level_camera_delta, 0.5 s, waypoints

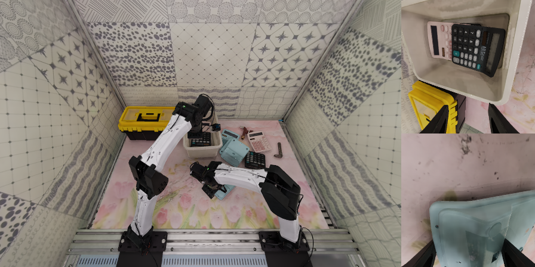R 89 774 275, 22 96 19, 72 -29 63, 79. L -24 564 471, 0 90 44, 2 44 -90, 49. Camera 799, 0 77 63, 100 0 0

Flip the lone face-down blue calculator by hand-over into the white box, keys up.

R493443503509476512478 L510487469488492477501
